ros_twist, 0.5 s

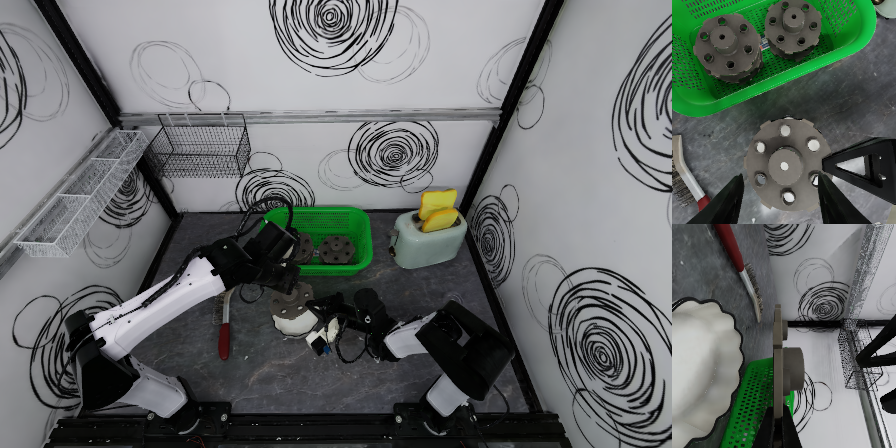R 242 8 130, 37 91 -19, 14 14 98, 6. L 275 68 220, 45 -21 -87, -41 -91 1, 56. Camera -148 -69 882, 67 1 -74, 0 -100 -1

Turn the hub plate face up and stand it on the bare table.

right_twist: {linear: {x: 0.003, y: 0.000, z: 0.011}, angular: {x: 0.05, y: 0.01, z: -0.01}}
right_gripper: {position: 0.000}
left_twist: {linear: {x: -0.040, y: 0.080, z: 0.044}, angular: {x: -0.04, y: -0.11, z: 0.27}}
left_gripper: {position: 0.056}
